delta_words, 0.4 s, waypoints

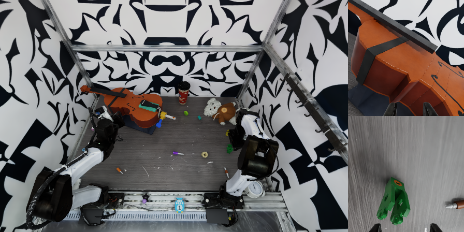R 355 798 406, 6 99 -11, 5 -11 -99, 44. L -308 673 530, -8 19 98, 87 -47 16, 24. Camera 897, 1 79 61, 100 -1 0

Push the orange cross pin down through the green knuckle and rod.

R right 3 down 4 away 6 tipaway 7 cw 29 tipleft 2 open 1 L right 0 tipaway 0 open 1
